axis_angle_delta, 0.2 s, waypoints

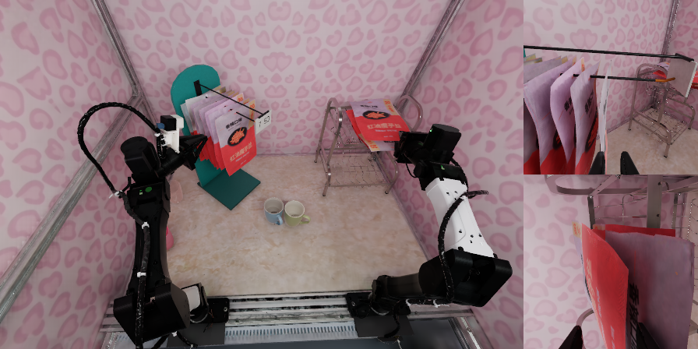R 428 -403 383, 94 -13 -30, -30 4 -95, 37. L 363 255 456, 75 -66 2, -66 -75 7, 13. Camera -145 95 870, 66 -2 -75, -3 -100 0

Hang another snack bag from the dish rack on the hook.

right position: 0.5 2.5 0.0; rotation: 0.00 0.00 1.00 3.4; gripper: 3.6
left position: 0.0 0.0 0.0; gripper: 1.4
